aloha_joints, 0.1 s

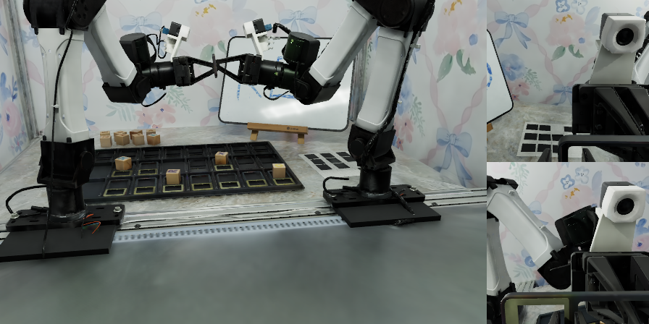R joints 34 80 26 70 -48 21, 215 -8 274, 11 98 18, 98 -8 -17, 11. L joints -25 96 41 70 67 -23, 271 4 260, -6 -99 11, -98 8 17, 22. Camera -756 90 373, 93 -15 -32, -16 -99 0
[-0.428, 1.676, 0.723, 1.223, 1.166, -0.404, 0.24, 0.596, 1.391, 0.446, 1.222, -0.840, 0.369, 0.12]

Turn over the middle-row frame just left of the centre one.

[-0.428, 1.676, 0.723, 1.223, 1.166, -0.404, 0.23, 0.596, 1.391, 0.446, 1.222, -0.840, 0.368, 0.00]
